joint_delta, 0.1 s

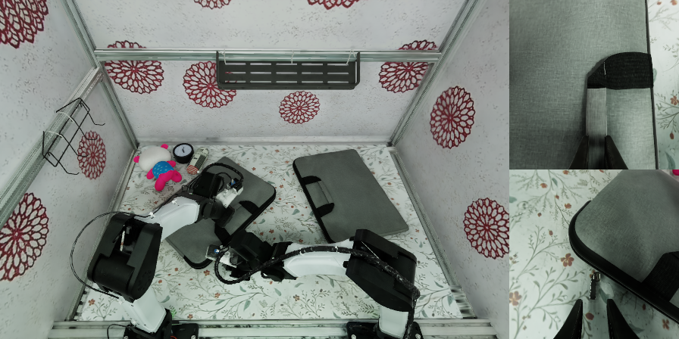R joints 65 110 61 3 -3 -18, 201 134 48, 26 64 -72, 96 -18 20, 24. L joints -20 98 57 -19 12 19, 363 136 64, 39 -36 -85, -68 -74 0, 14. Camera -118 56 873, 64 -1 -77, -1 -100 0

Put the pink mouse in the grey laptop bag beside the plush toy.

R500500500500500500499 L498505486523493496486
